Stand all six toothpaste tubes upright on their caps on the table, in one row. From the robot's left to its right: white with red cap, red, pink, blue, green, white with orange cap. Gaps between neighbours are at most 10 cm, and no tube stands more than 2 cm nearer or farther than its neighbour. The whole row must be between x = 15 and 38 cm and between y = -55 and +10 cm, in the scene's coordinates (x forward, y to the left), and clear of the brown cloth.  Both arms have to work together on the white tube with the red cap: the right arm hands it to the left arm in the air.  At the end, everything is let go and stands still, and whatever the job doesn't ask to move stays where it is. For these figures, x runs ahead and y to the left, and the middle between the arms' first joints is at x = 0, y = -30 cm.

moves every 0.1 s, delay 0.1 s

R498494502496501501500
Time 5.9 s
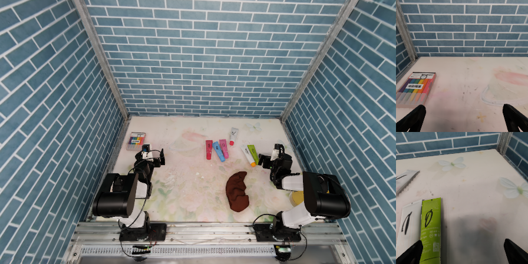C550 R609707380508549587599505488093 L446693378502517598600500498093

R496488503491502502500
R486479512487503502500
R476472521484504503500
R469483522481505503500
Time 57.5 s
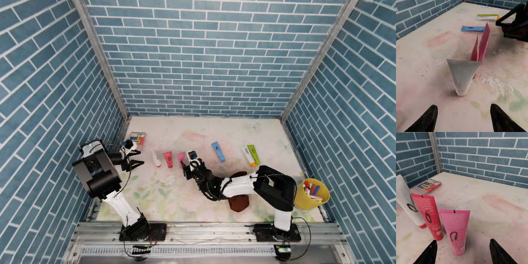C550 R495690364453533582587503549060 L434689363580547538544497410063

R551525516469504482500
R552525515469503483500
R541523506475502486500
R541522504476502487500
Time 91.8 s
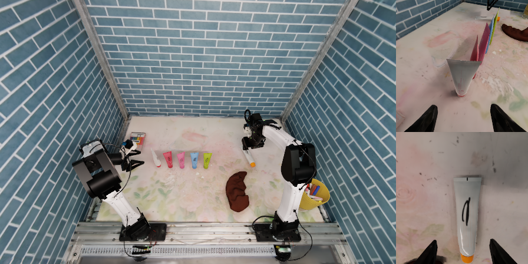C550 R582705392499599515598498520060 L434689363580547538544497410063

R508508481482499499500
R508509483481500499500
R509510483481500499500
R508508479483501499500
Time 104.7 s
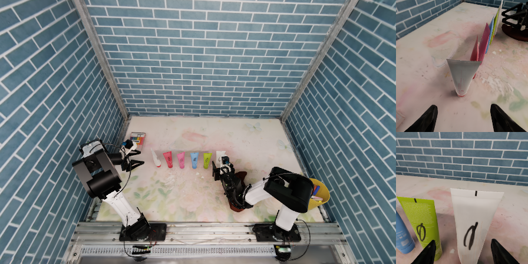C550 R535694362479521595598500522063 L434689363580547538544497410063

R517495474484503492500
R517494477484503491500
R514493484486503491500
R513495488487503491500
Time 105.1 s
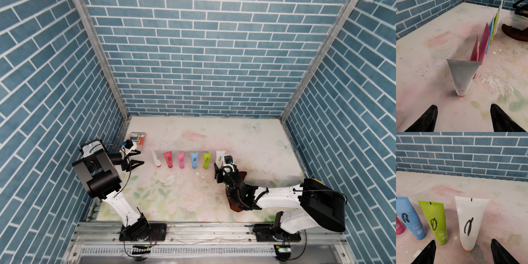C550 R536686356479531593598501522063 L434689363580547538544497410063

R513505492489503492500
R512509494492502493500
R511510495495502495500
R508505497497501497500
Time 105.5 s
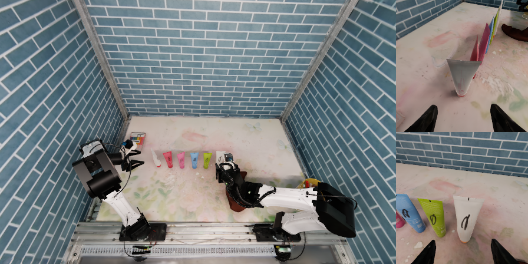C550 R537686355482538591598497521063 L434689363580547538544497410063

R507502498
R506501498
R505500499
R503501499
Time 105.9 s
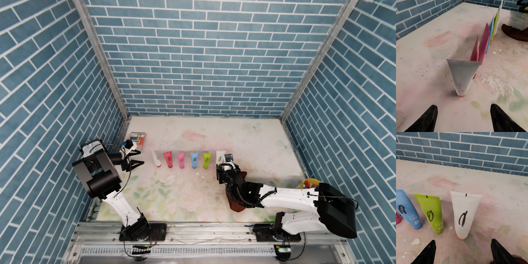C550 R538686354483540590598496521063 L434689363580547538544497410063

R502502500
R502501500
hold
hold
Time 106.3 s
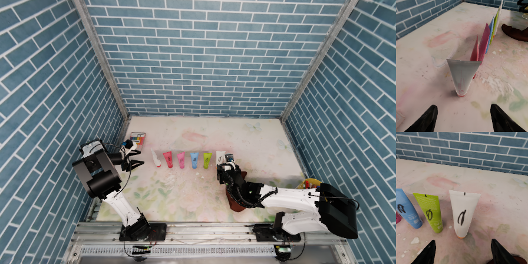C550 R539686354483540590598496520063 L434689363580547538544497410063

hold
hold
hold
hold
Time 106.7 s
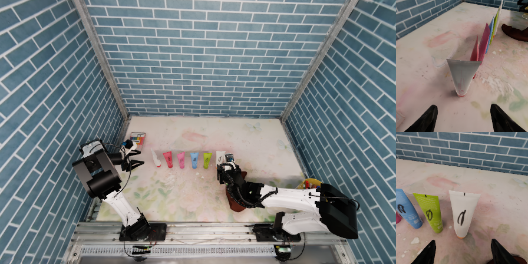C550 R539686354483540590598496520063 L434689363580547538544497410063

hold
hold
hold
hold
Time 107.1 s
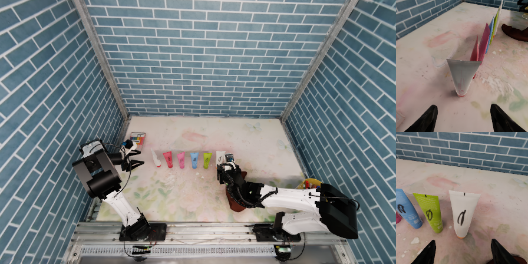C550 R539686354483540590598496520063 L434689363580547538544497410063

hold
hold
hold
hold
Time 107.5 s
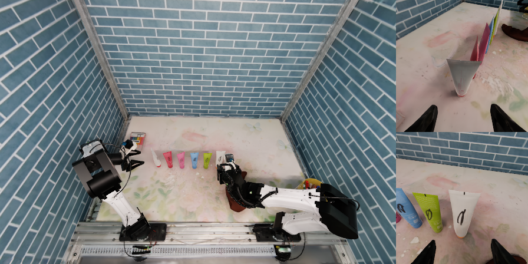C550 R539686354483541590598496520063 L434689363580547538544497410063

done
